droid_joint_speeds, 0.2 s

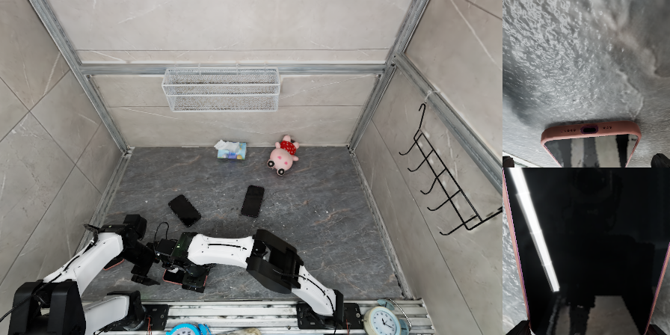R joints 75 129 102 -65 0 -5, 117 106 25, -1 -2 -100, 98 -20 -1, 71. L joints 0 68 33 -59 23 -71, 139 241 38, -9 -39 -92, 96 -29 3, 91. Camera -117 -57 888, 64 -1 -77, -1 -100 0

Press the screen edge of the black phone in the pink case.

[0.00, 0.00, 0.00, 0.00, 0.00, 0.00, 0.28, -0.06, 0.00, -0.01, 0.02, 0.00, -0.16, 0.00]
